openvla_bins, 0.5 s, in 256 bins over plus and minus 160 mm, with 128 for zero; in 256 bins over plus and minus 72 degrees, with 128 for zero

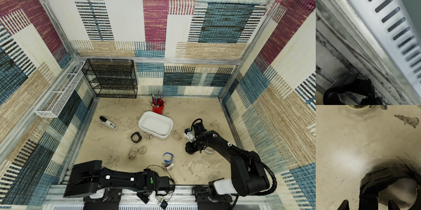R 211 295 860, -26 55 79, 90 -16 41, 43. L -57 487 707, -6 72 69, -59 53 -60, 8. Camera 894, 2 -62 -78

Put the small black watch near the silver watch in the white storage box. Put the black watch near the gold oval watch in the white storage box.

128 127 128 128 128 128 0 112 115 110 128 121 133 0
